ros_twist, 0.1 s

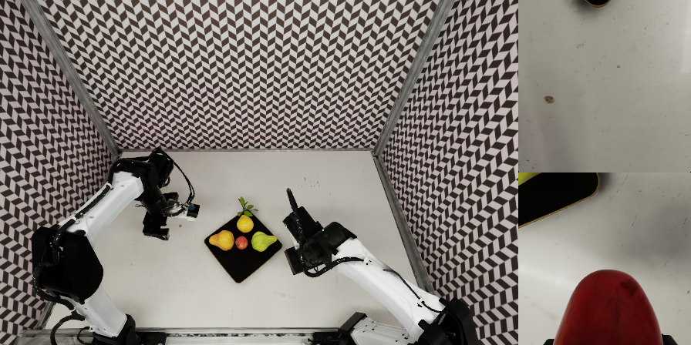R 196 -174 118, 23 10 -97, 36 -93 -1, 52. L 304 222 136, -2 -8 -100, -100 5 2, 91. Camera -112 -58 886, 64 0 -77, 0 -100 0

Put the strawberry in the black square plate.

right_twist: {linear: {x: 0.000, y: 0.000, z: 0.000}, angular: {x: 0.00, y: 0.00, z: 0.00}}
right_gripper: {position: 0.011}
left_twist: {linear: {x: 0.002, y: 0.023, z: 0.008}, angular: {x: 0.00, y: 0.00, z: 0.00}}
left_gripper: {position: 0.092}
